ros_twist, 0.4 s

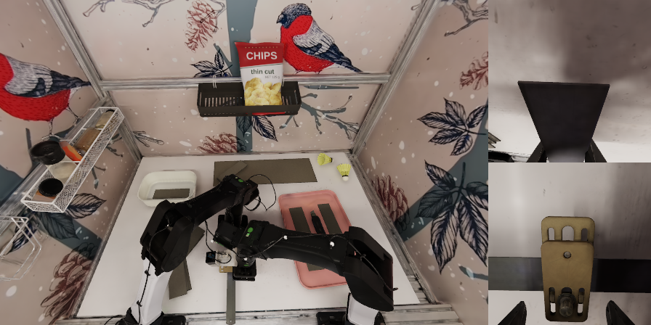R 160 29 66, 3 16 -99, 100 0 3, 62. L 253 62 64, -26 10 -96, 1 -99 -10, 27. Camera -62 18 811, 68 -1 -73, -2 -100 -1

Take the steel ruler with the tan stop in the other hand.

right_twist: {linear: {x: 0.002, y: 0.000, z: 0.003}, angular: {x: 0.00, y: -0.01, z: -0.01}}
right_gripper: {position: 0.060}
left_twist: {linear: {x: 0.000, y: 0.000, z: 0.000}, angular: {x: 0.00, y: 0.00, z: 0.00}}
left_gripper: {position: 0.013}
